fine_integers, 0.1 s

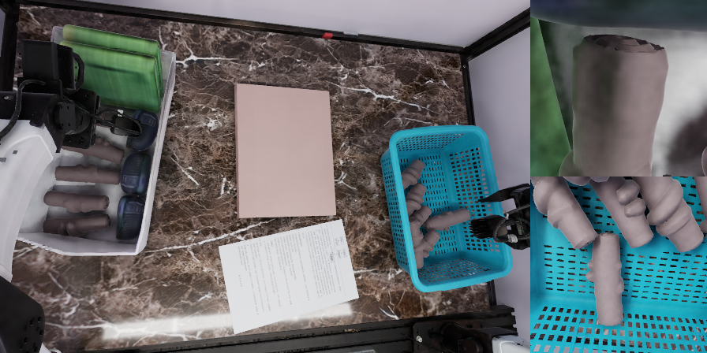R 286 -397 163, 1 5 -100, 98 22 2, 66. L 495 416 36, 29 6 -95, -95 15 -28, 44. Camera 289 202 702, 13 -22 -97, -2 -98 22
28597,-39715,16256,-19496,-24359,-690,6565,49470,41578,3578,-18750,21667,-2123,4388

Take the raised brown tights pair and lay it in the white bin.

28020,-41315,15766,-19224,-24711,-63,6554,48206,41981,3634,-18758,21782,-1878,0
